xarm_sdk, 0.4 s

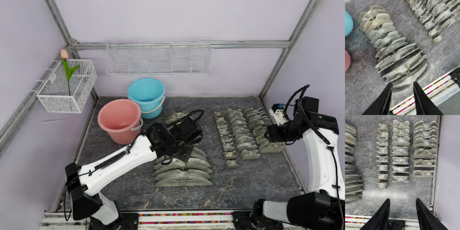R 278 -367 239, 43 4 -90, 7 -100 -1, 48. L 215 17 239, 40 -25 -88, -52 -85 1, 40. Camera -122 62 864, 64 -1 -77, -1 -100 0
right.set_servo_cartesian([277.8, -367.4, 239.0, -179.7, -25.4, 4.1])
right.set_gripper_position(447)
left.set_servo_cartesian([214.5, 17.0, 238.5, 179.6, -28.0, -31.1])
left.set_gripper_position(367)

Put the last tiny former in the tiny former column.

right.set_servo_cartesian([278.0, -367.4, 239.1, -179.6, -25.5, 4.1])
right.set_gripper_position(453)
left.set_servo_cartesian([206.6, 34.3, 257.2, 180.7, -29.4, -30.4])
left.set_gripper_position(360)
